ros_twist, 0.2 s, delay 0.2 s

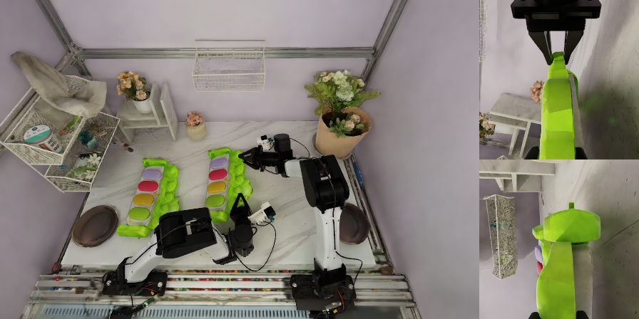R 462 -41 89, 25 93 -27, -1 -28 -96, 22. L 277 -40 87, 100 6 -2, 0 -27 -96, 21. Camera -139 -46 894, 59 2 -81, 2 -100 -1

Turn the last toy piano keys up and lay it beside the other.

right_twist: {linear: {x: 0.000, y: -0.001, z: 0.003}, angular: {x: 0.00, y: 0.00, z: 0.00}}
right_gripper: {position: 0.008}
left_twist: {linear: {x: 0.001, y: -0.003, z: 0.006}, angular: {x: -0.01, y: -0.01, z: -0.02}}
left_gripper: {position: 0.012}
